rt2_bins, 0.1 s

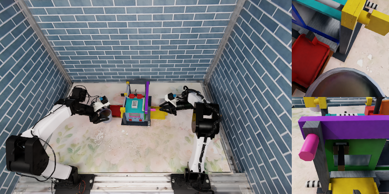R 384 -173 141, 5 96 -26, 100 -5 0, 24. L 321 164 168, 24 -62 -74, -92 -40 4, 68. Camera -120 -86 875, 63 1 -78, 0 -100 -2

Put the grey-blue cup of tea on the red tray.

0 128 128 128 128 128 128 192 139 126 130 128 128 125 181
